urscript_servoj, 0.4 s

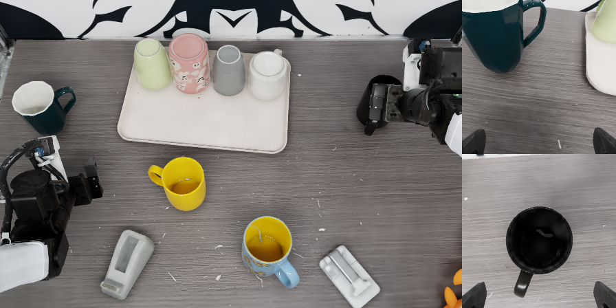R joints -1 104 76 -25 0 0, 477 -318 138, 61 -1 -79, -3 -100 -1, 94. L joints 5 91 20 42 -1 -4, 373 335 67, 87 8 -49, 12 -99 5, 94. Camera 1 19 860, 45 -1 -89, -1 -100 0
servoj([-0.0251, 1.8095, 1.3322, -0.4384, -0.0045, 0.0037]) # right
rq_move(0) # right
servoj([0.0882, 1.5804, 0.3576, 0.7411, -0.0210, -0.0661]) # left
rq_move(0) # left

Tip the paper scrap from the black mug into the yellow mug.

servoj([-0.0338, 2.0062, 1.4147, -0.3237, -0.0274, -0.0336]) # right
